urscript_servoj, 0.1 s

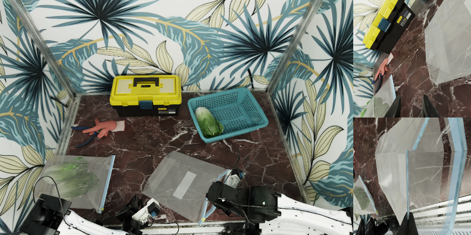R joints 72 47 48 -62 18 106, 112 -132 185, 42 36 -83, -50 -68 -54, 1. L joints -109 78 38 -77 -64 -68, 106 136 146, 91 -11 -40, -38 -60 -70, 27. Camera -97 2 996, 56 -2 -83, -3 -100 1
servoj([1.2613, 0.8124, 0.8411, -1.0904, 0.3125, 1.8426]) # right
rq_move(252) # right
servoj([-1.8993, 1.3536, 0.6701, -1.3431, -1.1224, -1.1903]) # left
rq_move(183) # left

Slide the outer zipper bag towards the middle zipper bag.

servoj([1.2305, 0.8540, 0.7209, -0.8108, 0.3660, 1.8013]) # right
rq_move(255) # right
rq_move(179) # left
